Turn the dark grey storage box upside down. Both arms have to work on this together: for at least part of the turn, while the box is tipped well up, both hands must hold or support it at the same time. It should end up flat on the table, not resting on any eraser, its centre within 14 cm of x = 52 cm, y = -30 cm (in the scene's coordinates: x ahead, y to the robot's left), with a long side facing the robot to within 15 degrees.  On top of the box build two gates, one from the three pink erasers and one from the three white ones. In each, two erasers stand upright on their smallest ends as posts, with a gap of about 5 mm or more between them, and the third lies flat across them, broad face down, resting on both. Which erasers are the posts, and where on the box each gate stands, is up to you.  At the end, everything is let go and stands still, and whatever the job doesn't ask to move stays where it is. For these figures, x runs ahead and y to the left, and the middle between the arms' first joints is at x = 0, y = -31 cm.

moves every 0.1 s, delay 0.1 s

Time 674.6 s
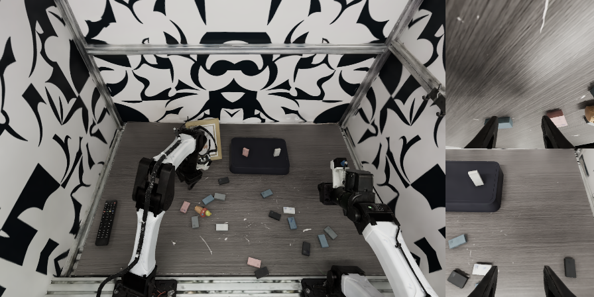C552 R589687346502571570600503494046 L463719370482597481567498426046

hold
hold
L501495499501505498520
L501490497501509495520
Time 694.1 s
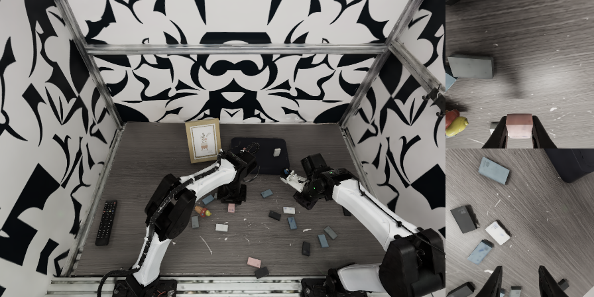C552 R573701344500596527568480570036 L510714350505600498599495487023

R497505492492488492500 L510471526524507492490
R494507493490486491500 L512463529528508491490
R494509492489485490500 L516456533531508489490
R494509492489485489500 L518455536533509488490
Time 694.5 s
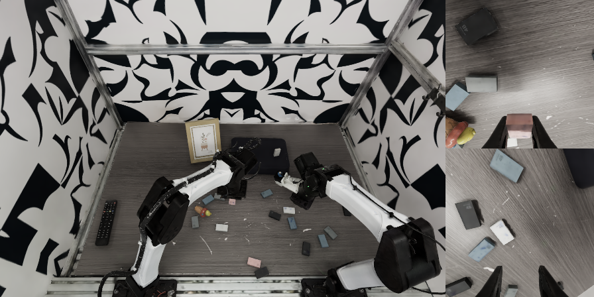C552 R571703344503598521558481579036 L511709355509598516598494481023

R495509491489485489500 L519457537533508488490
R497508490489486489500 L520459538533508489490
R499508488489486489500 L522458539534508489490
R500508488489485489500 L523457540535508488490
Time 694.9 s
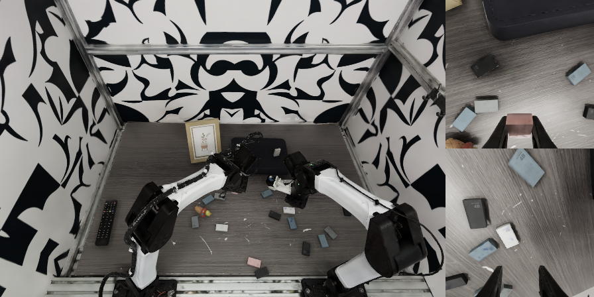C552 R569705345508599515545483588036 L514703363518591539596493473023

R500509489488485489500 L523456541536508487490
R500509490488485489500 L523454541536508487490
R500509491488485489500 L524452542537508486490
R502510490488484488500 L523451542538508486490
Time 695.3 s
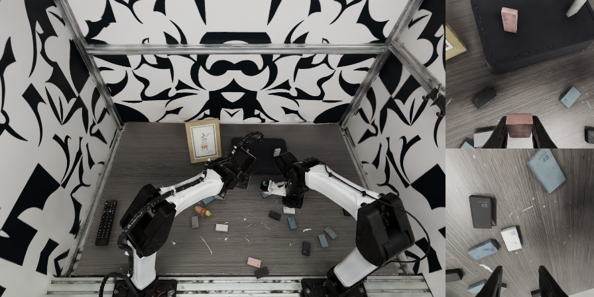C552 R567708345514599509532487594036 L519700372527577557593494464023

R504510491488484488500 L521449542538508485490
R506511491488485488500 L520448540539508485490
R507511491488485488500 L518448541539507485490
R505514491490489491500 L514464543538506485490
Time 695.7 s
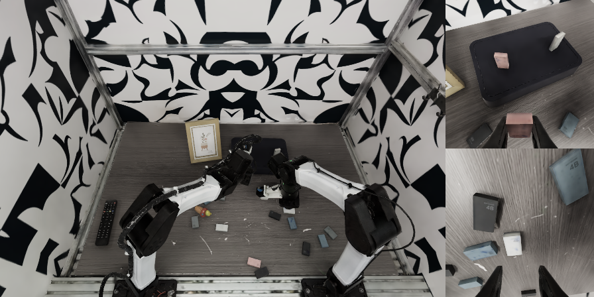C552 R566711346521598504519492598036 L523696379537560571590496456023

R504517491492492493500 L511480543535506487490
R504515492494495495500 L508490535528505489490
R504510492495497496500 L505492526522505491490
R505507490495498496500 L505482518518505491490
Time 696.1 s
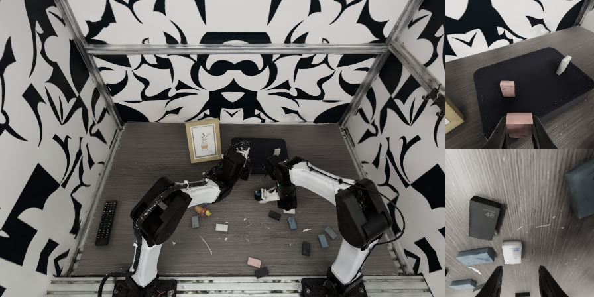C552 R565715347524597503513494599036 L524702391543541581588501453023

R506505489495498496500 L504480515516504492490
R506505488494498496500 L502485512513503493490
R506505488494498496500 L502490509511503495490
R507505487494498495500 L502492507510503495490
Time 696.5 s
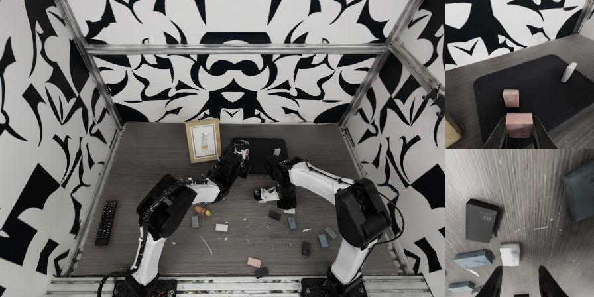C552 R565715347523597503512494599036 L524702395545534583588500452023

R507504488494498496500 L501490506509503496490
R506503490495499497500 L501489506509503496490
R504501493497499498500 L500490506509502496490
R502500496 L500491506508502496490
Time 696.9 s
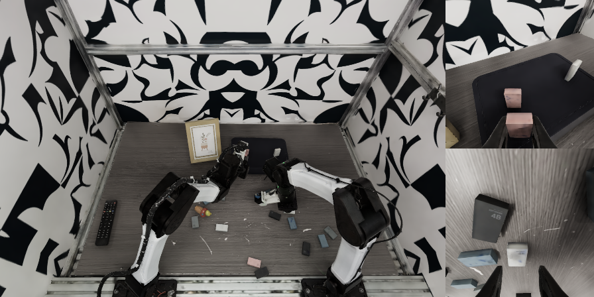C552 R566716345526597500511498599036 L523704396546533583587501451023

R501500498 L501490505508502496490
L502486504508502496490
L502483503508502496490
L503482502508502496490
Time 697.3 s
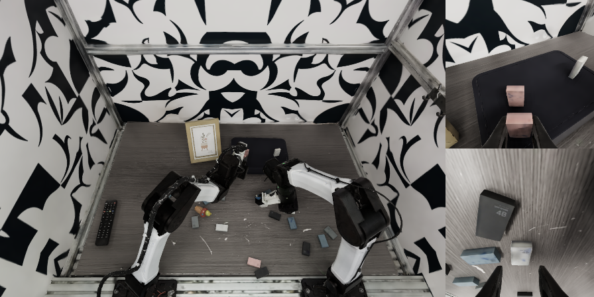C552 R567716344527596498510499599036 L523707397546533583587500452023

L503482503508502496490
L503482503508502496490
L502483502508502496490
L501486502506501497490
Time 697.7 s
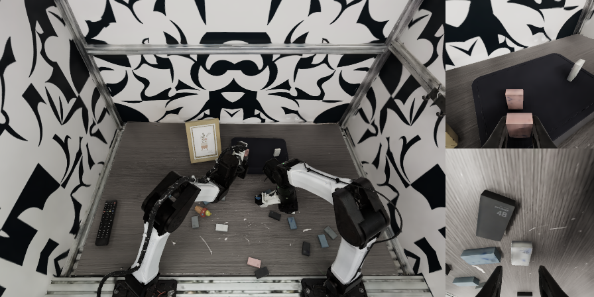C552 R567716344527596498510499599036 L523705397547530583587501450023

L501490501505501497490
L501492501503501498490
L501496500
hold
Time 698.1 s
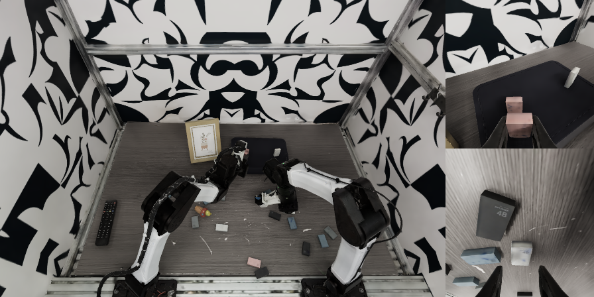C552 R567716344527596498510499599036 L524702398549525584586501450023

hold
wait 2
R500506501500502500500 L500505505
R500512501500504500500 L501509511498500501490
R500517502500505500500 L501511515
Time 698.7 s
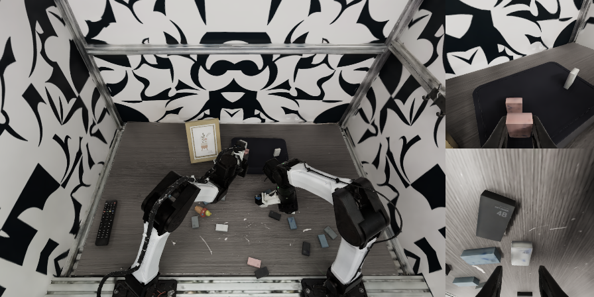C552 R567717345527596498510499599036 L523703398549526583586501449023

R500519501501504500500 L502509517498499501490
R500517501501504501500 L503508512
R499516502502503501500 L504508507
R499516503502503501500 L503509504
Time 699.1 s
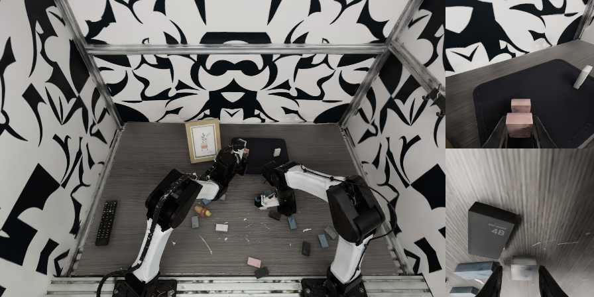C552 R567721344528596497512500599036 L523706402548527584587501450023

R499517503501503501500 L503508504
R499518502 L503505504
R499522502 L503502504
R500516501 L503502504
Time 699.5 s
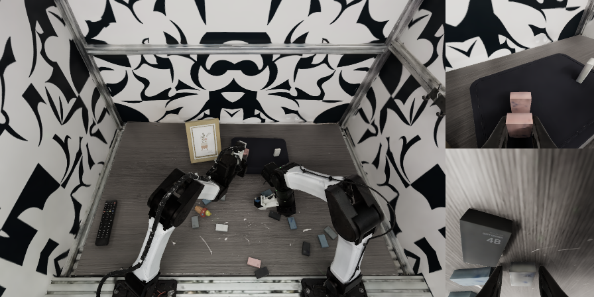C552 R567722344528596497512499599036 L523709402548528583587501450023

R500511501 L503503503
R499508500500502501478 L503503503
R499505500500502501478 L502503503
R498505499499503502489 L502502503499500501533
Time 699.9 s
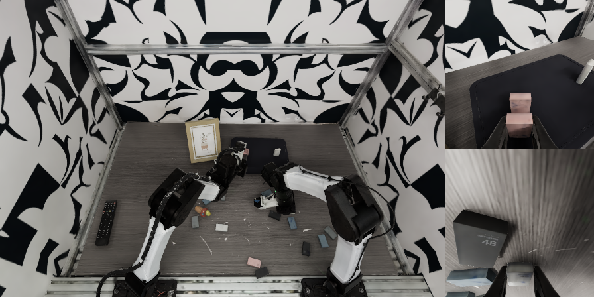C552 R567722345529596499512497599024 L523709402548527584587501450023

R500500500500500500500 L500500500500500500533
L500500500500500500521
hold
R500500500500500500514
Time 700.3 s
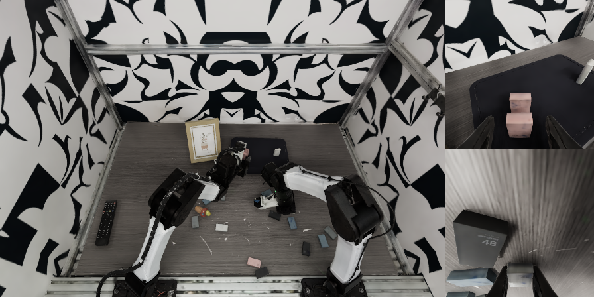C552 R567722345529596499512497599023 L523709402548527584587501450055

R499492500502502503492 L500500499
R498484499504504506488 L499499499
R497477502509508511488 L497497494
R495470505513512516492 L495494490
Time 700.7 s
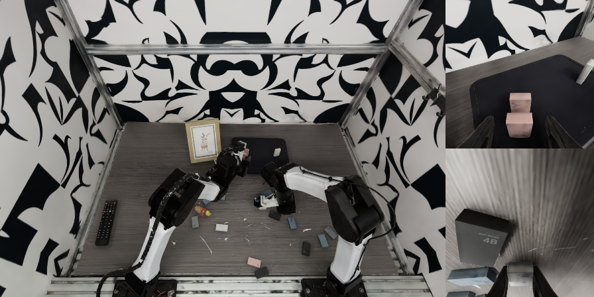C552 R567721344527596500512496599023 L523710402548527583587501450055

R491468513516515519492 L490487481
R488470521517517521492 L488473474501501499500
R489474523516516520490 L494465466503505500500
R490477522515515520490 L501465462503510501500
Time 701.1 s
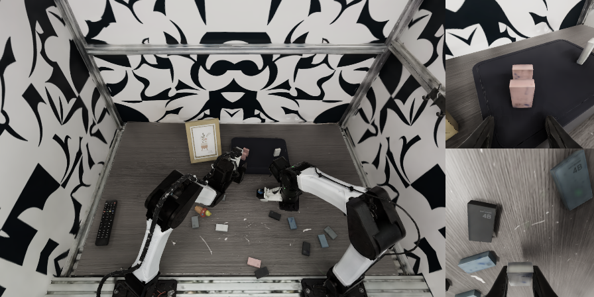C552 R565713347513598512526485595023 L518711394547532582586501450055

R492479519514513518490 L507476462502512502500
R492477520514512518490 L511488456500515504500
R492474522515513518490 L511494453499517506500
R493475522514512517490 L510494458499516506500
